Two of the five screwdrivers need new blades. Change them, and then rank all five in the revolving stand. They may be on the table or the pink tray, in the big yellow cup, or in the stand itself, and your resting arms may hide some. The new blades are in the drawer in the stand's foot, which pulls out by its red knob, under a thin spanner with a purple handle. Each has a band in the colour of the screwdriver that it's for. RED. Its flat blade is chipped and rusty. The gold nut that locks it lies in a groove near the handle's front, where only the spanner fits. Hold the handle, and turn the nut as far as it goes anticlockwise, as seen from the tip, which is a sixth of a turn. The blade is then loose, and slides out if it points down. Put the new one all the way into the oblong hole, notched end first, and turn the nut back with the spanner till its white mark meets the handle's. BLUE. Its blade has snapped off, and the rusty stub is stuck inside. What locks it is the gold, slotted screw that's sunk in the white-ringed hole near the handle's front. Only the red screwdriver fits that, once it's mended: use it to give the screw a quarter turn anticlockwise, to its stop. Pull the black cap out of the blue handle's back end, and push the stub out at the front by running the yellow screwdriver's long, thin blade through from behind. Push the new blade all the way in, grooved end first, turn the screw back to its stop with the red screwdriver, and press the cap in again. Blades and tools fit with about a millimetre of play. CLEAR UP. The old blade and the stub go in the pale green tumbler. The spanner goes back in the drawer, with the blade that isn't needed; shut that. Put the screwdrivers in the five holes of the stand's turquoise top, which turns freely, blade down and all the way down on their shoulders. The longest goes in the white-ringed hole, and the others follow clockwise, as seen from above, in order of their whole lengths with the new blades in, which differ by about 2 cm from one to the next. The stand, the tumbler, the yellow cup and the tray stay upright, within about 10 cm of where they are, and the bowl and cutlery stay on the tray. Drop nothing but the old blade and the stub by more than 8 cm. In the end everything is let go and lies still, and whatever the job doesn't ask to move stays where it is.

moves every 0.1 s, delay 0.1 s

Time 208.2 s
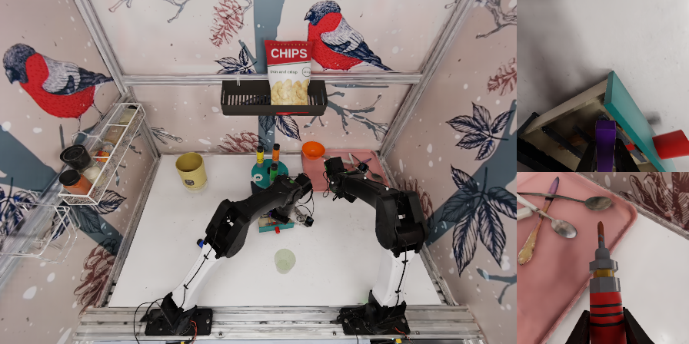C550 R599702394556571542564495423027 L522715371493598516457512410015

R491464482511479505490 L503487499
R487463482511477506490 L502483498
R488471486510481505490 L502485498
R485471485510480505490 L501477497
R482472483510477505490 L500468495
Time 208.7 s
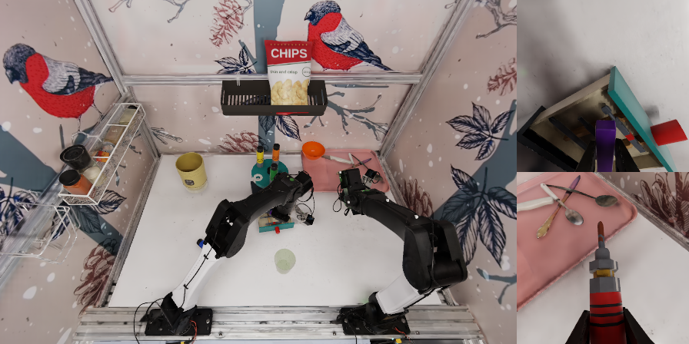C550 R597695383542571557579502439027 L522711371493598516457512410015

R479475476509476505490 L495461487498498498490
R478473478510475506490 L490459477496496497490
R480474486511479506490 L487465473494494497490
R480479487509480505490 L485468469492492497490
R480481487509480505490 L483474466490490497490
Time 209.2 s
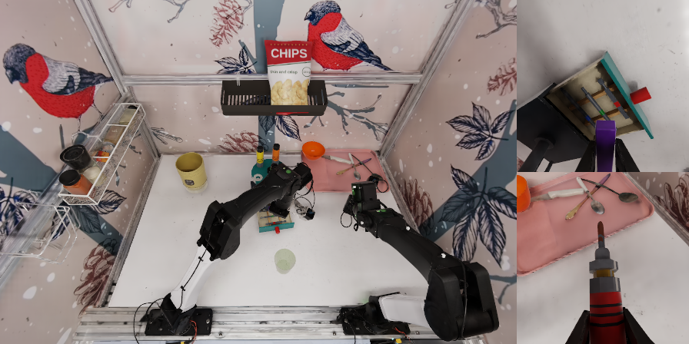C550 R592690371523570568592507461027 L519695367497599516462513409015

R479481485509480505490 L481477462488489497490
R483482491508485505490 L485485470490491498490
R482481490508484504490 L486482471490491497490
R481484487507483504490 L486481469490490496490
R480485481507481504490 L483478464488488496490
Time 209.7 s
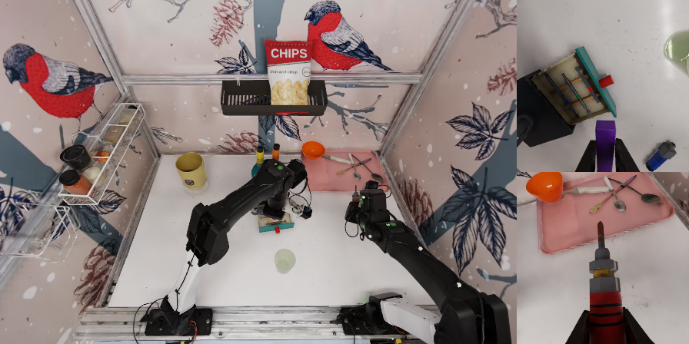C550 R587687365508568573597512479027 L514687356500600506471505404015

R484486486506485504490 L487482471490491497490
R480485482506482505490 L486488474488487495490
R475486477506478505490 L482497474484484495490
R470486468507474505490 L480508476481480494490
R467484466508471506490 L483512480481479492490
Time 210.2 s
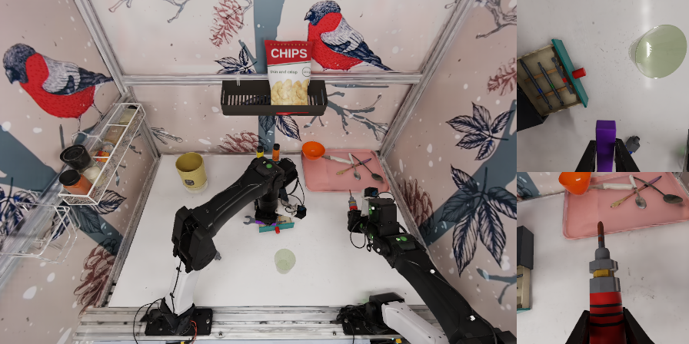C550 R582684356491564576599515499027 L506681346505600493487493401015

R465486465507470506490 L488516485482479490490
R464488464506469505490 L492518490482479488490
R461490463506468505490 L495518497483478488490
R460490462506467506490 L496518501483478487490
R458491462506468506490 L497517504483479487490
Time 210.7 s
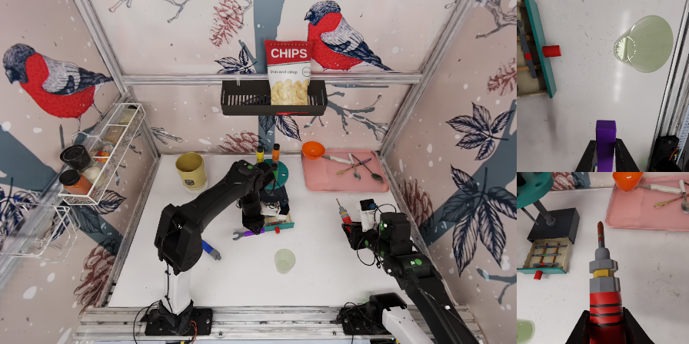C550 R572681343464559572593518531027 L498689343518595474513472405015

R457491462506468506490 L497515505483479487490
R455491463506468506490 L497512506483480487490
R453492463506468506490 L497511507483480488490
R464492473506476506490 L500509504486486491490
R464492475506478506490 L500509504485486491490
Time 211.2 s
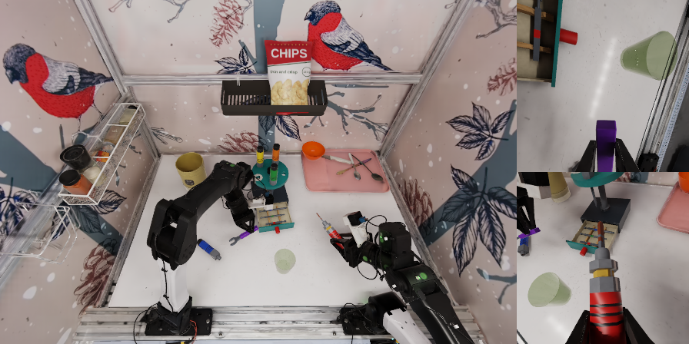C550 R558680331440555558576520561027 L493692347537587468531455416015

R462491475506479507490 L498510504483485491490
R466489479507481507490 L499511502484487492490
R465488484508483508490 L496509504483486493490
R463488488508485508490 L498506503483487492490
R459488487508484509490 L499505502483487492490
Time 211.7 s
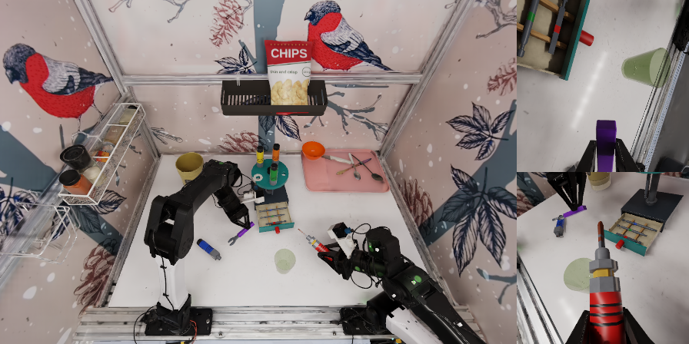C550 R546683322427554541559520579027 L490693350549580465539444427015

R457490492507486509490 L497502502482486492490
R455490497508489510490 L498499501482486492490
R451490498508488510490 L498497500481486492490
R449488499508489512490 L499495499481486492490
R449485501508490513490 L500493499481485492490
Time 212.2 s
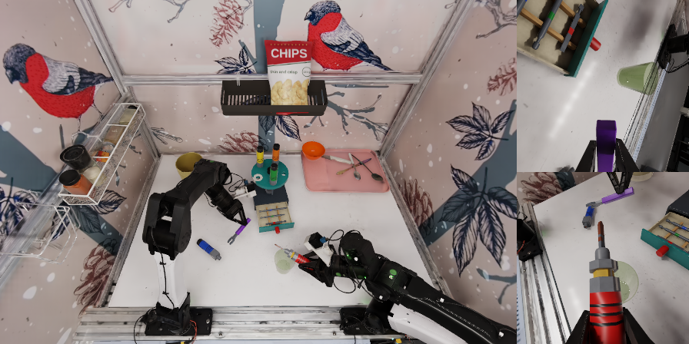C550 R530689317421555526542519588027 L487692352561571464545432442015

R448483500509489514490 L500492499481485491490
R447482499509489515490 L502492498480485491490
R446480498509488516490 L504493496480485491490
R445477498508488517490 L506494494480485491490
R443474498508487517490 L509495492480484491490
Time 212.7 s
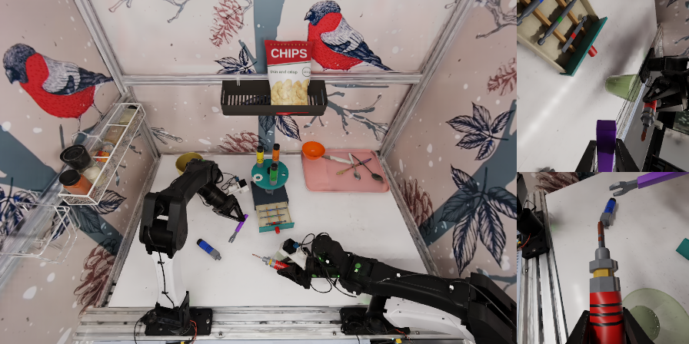C550 R514698315419556515531519593027 L486689353571561466548422461015

R443468498508487518490 L510493493482485491490
R446464497508487519490 L511491495486486491490
R453465496508487518490 L510488498490487492490
R467466495507490516490 L511488495489486491490
R477467495506492514490 L512489492489486491490
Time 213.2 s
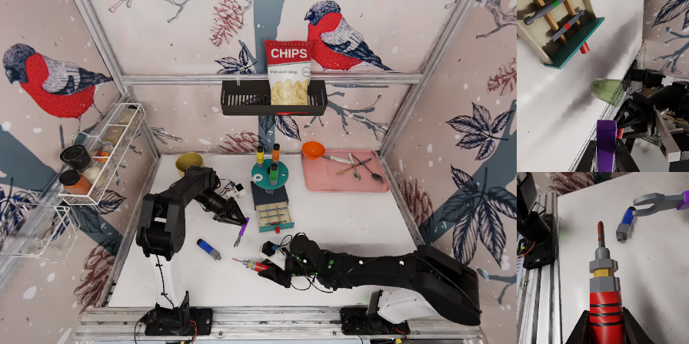C550 R500699315415552509520517596027 L489688349580551468548414481015

R484467495505494513490 L513490491488486491490
R486469495504494512490 L511491496491490493490
R487471495503494511490 L508492499494493494490
R487471495503494511490 L506495497496496495490
R489474496503495510490 L505497492496498495490
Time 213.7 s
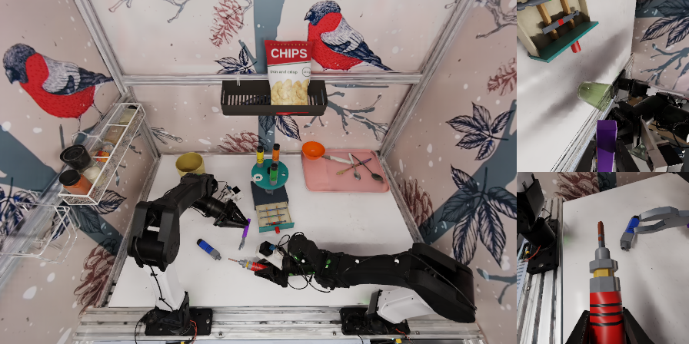C550 R498696315412548507517516597027 L490686347585546474546411494015

R492480497502497507490 L504496490497498495490
R497488498501499504490 L504495490498499495490
R499493499 L504495492498499496490
R500497501 L504495496498499496490
L505496498497499496490
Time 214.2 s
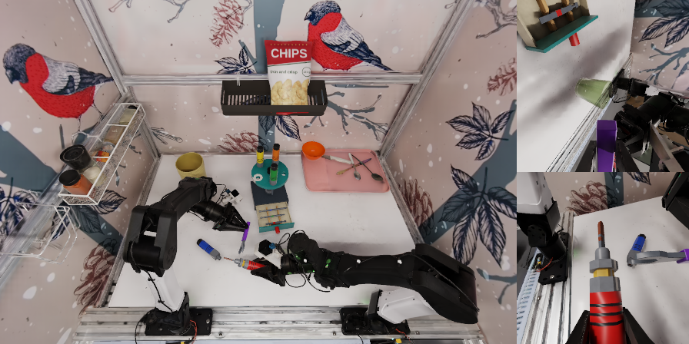C550 R495691314409541505513515598027 L490686344585546475546411494015

R501502501 L505497498497500496490
R501502501 L505497497497500496490
R501502501 L505497497497500496490
R501502501 L504498497497500497490
R501502501 L502499498497500498490
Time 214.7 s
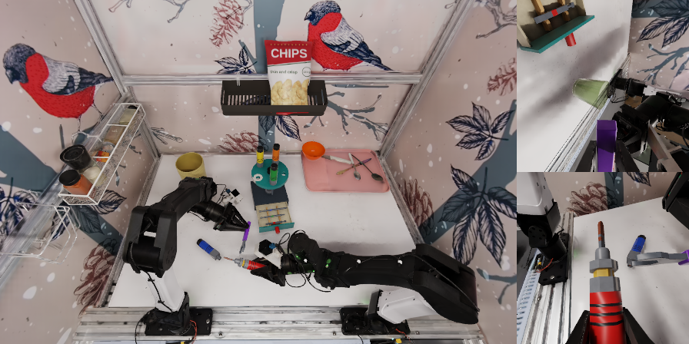C550 R495691314409541505513515598027 L491685344587543475543410495015

R501502501
R501502501
R501502501 L500502500
R501502501 L500503500
R501502501 L500503500
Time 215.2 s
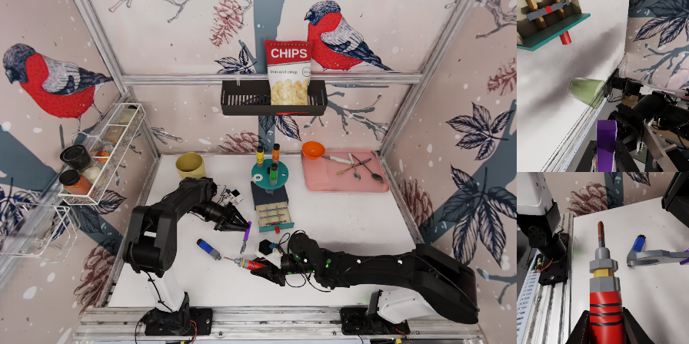C550 R496691314409541506513515598027 L491684343587542474542409497015

L500503501
hold
hold
hold
hold
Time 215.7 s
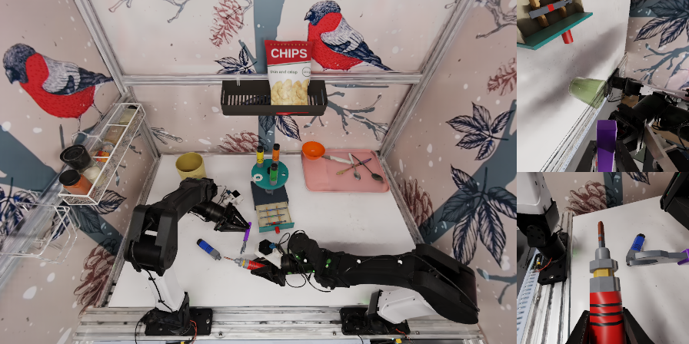C550 R496691314409542506513515598027 L491685343587542474542410498015

hold
L501502499502498497490
L502503497503497495490
L503504497503496494490
L502498497504497495490
L502492498506497495490
L501491497505498496490
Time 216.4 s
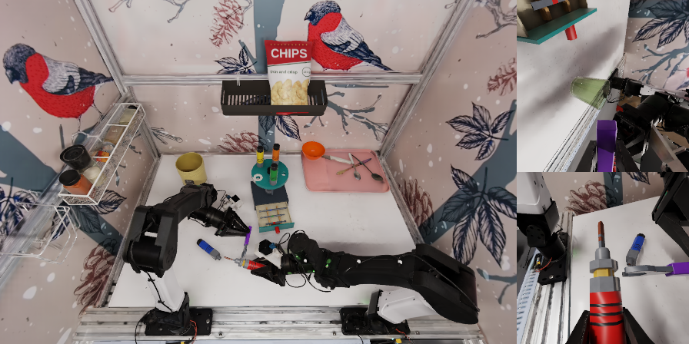C550 R496691314409542506513515598026 L492688341589538475539408499015

L501492498504498497490
L501493500503499498490
L501494501502499498490
L501494500
L501494500
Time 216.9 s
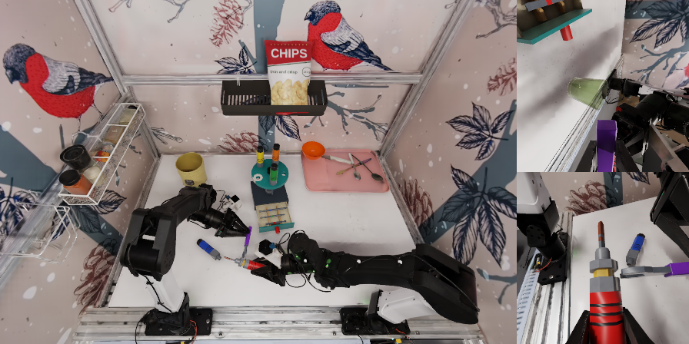C550 R496691314409542506513515598026 L492688341590537477538407498015

L500495500
L500496500
hold
hold
hold
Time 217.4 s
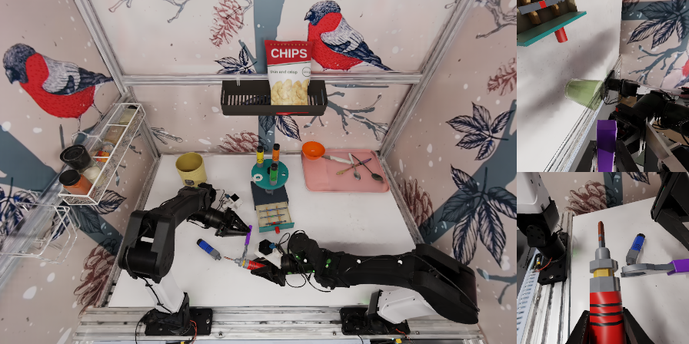C550 R496691314409542506513515598026 L492686341590536478536407497015

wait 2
L500500498
L499500496
L499500494
L499500495
L499500495
L499500496
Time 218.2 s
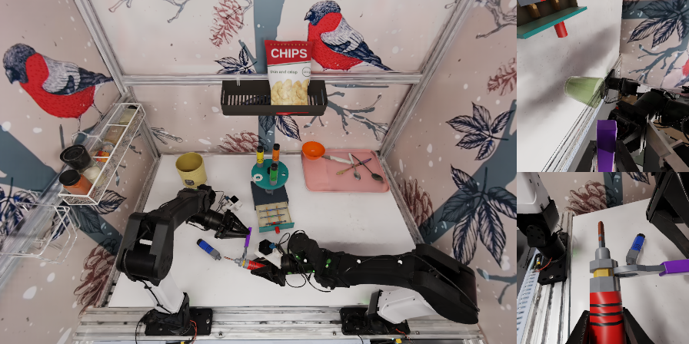C550 R496691314409542506513515598026 L492687339590536478537407497015

L499500495
L499500495
L500500497
hold
hold
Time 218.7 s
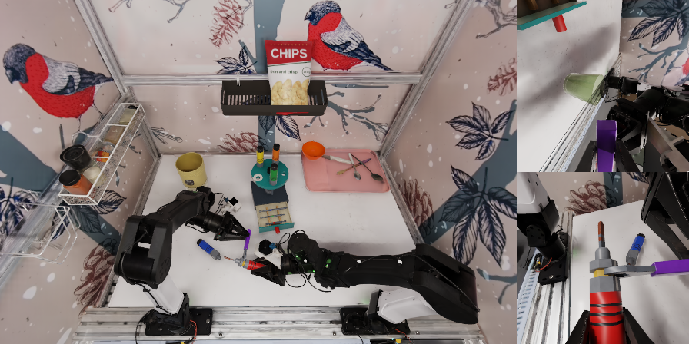C550 R496691314409542506513515598026 L491686337591536478536407497015

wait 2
L499500497
L499501494
L499501492
L498501491
L498501492
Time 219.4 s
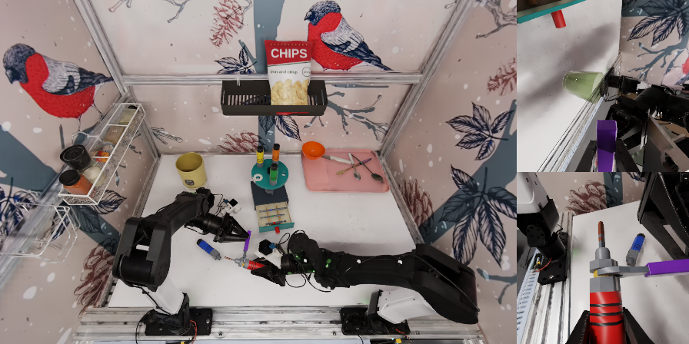C550 R496691314409542506513515598026 L491686335591536478536407497015

L499501493
L499501496
L499501498
L499502499
L499502499
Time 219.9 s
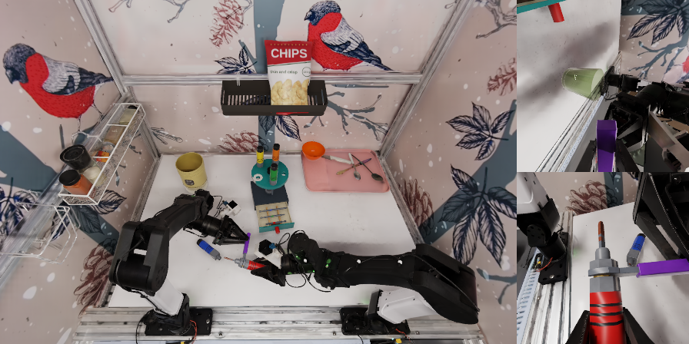C550 R496691314409542505513515598026 L491686334591536478536407496015

L500502499
L499502499
L499502499
L500502499
L500502499
L500502499
L500501499
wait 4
R500500500506502500490 L498504500496498502490
R500500501512504499490 L496506500492496502490
R500500502517507498490 L496508501489495503490
R501499504521509498490 L495508503487494503490
R501499506522510497490 L496508503485494503490
R501498507523510497490 L495510503483493503490
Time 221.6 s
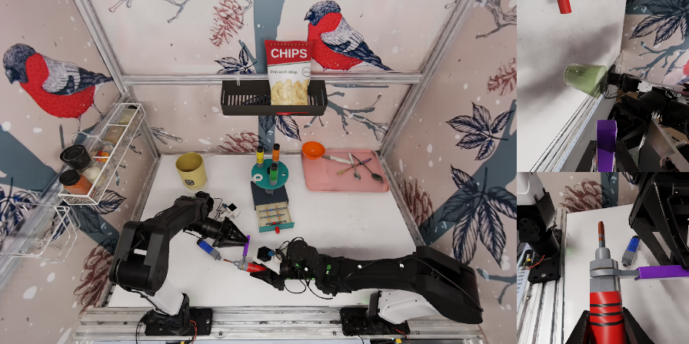C550 R495692313411543517519500598026 L490688332590536477538408504015

R501498507524509497490 L495510503481492503490
R501497507524509497490 L495510502480491503490
R501497507524509498490 L495509502480491503490
R501497507524510497490 L495509502481492503490
R501498508525510497490 L495509502481492503490
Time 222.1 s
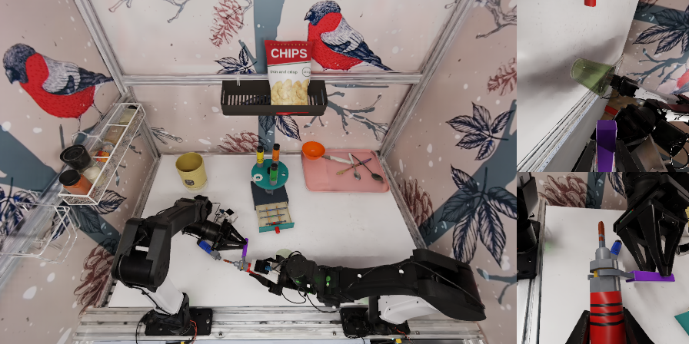C550 R495692313415540536527474593026 L489691331590536477541411522015

R501498508524510497490 L495509502481492502490
R501498507524509497490 L495509500481492503490
R502498507524510497490 L496509500480492502490
R502497506519507498490 L497506500484493502490
R502497505513505499490 L498504501487494501490
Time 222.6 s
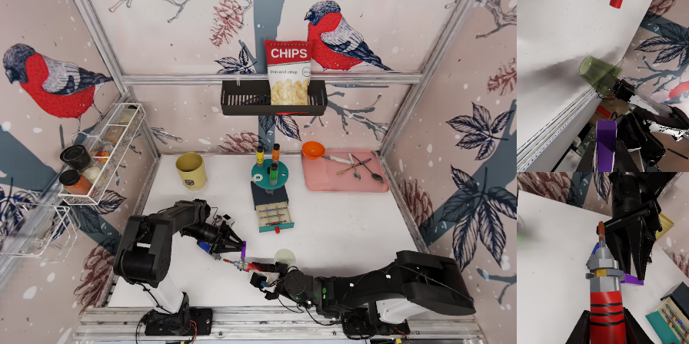C550 R495692314421532552534451580026 L487695331591535477542417537015

R502497505504502500490 L500500502493497500490
R502496506499500501490 L502497502496499500490
R501496505495498502490 L502496502498500499490
R500496503491496502490 L502494504501500499490
R500497502492497502490 L502495504
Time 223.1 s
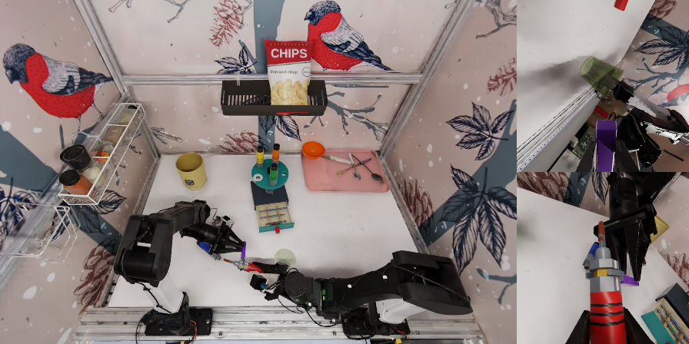C550 R495692315420532551533452581026 L488695331591535478541417538015

R500497502495499501490 L501495504
R500497502497501501490 L501495504
R500497503 L501495504
R500497503 L500496508
R500497503 L499497511
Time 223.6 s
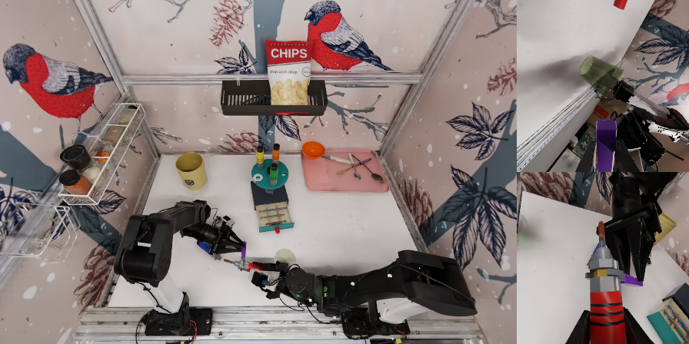C550 R496692314419534548531456584026 L488694331591535477541417538015

R499497502 L499499513
L499503513
L499505514
L499504515
L499504516
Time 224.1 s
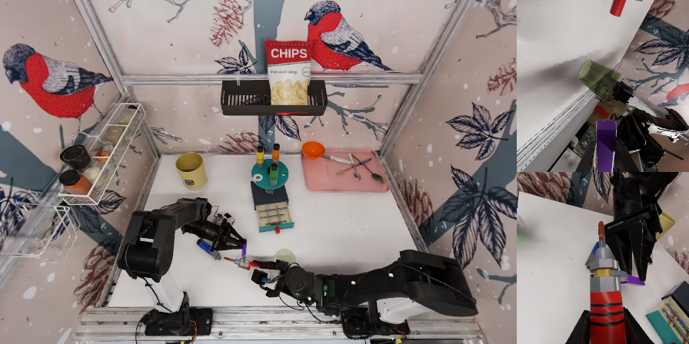C550 R496692315420534549533457584026 L488695334591535477541417537015

L499503515
L498504514
R499498500 L498504514
L498504513
L497502511
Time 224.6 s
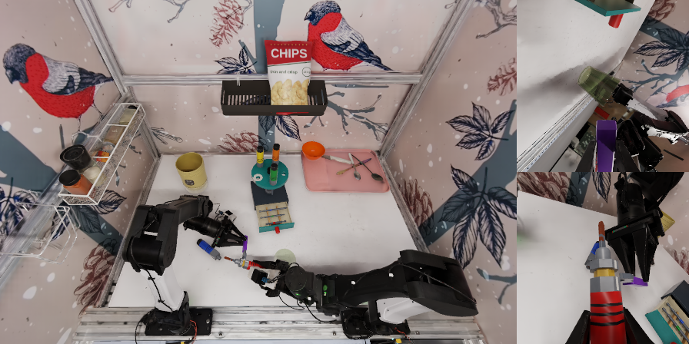C550 R496692316420534549533457584026 L489696338591535476542417537015

L497501508
L497501507
L497501506
L497501506
L498501505
L499501503
